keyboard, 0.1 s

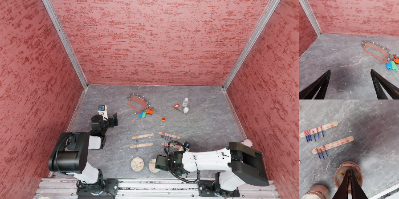R 168 841 258, 19 86 47, 86 8 -51, 4. L -249 783 513, 3 37 93, 100 -7 0, 92. Camera 882, 1 77 63, 100 -1 0

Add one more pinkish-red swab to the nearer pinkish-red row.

R> r4 w1 x4
